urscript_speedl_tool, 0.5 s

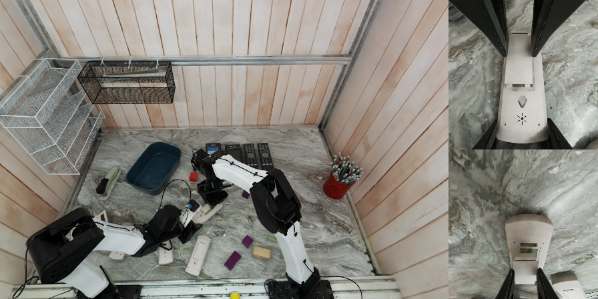R -63 838 433, -16 98 -11, 68 3 -73, 24. L -117 875 379, 57 64 52, 68 0 -74, 48. Camera 891, -1 77 64, 100 1 0

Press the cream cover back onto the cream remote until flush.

speedl(in_tool([0.001, 0.001, 0.005, -0.01, 0.01, 0.00]), a=5) # right
rq_move(201) # right
speedl(in_tool([0.000, 0.000, 0.000, 0.00, 0.00, 0.00]), a=5) # left
rq_move(142) # left
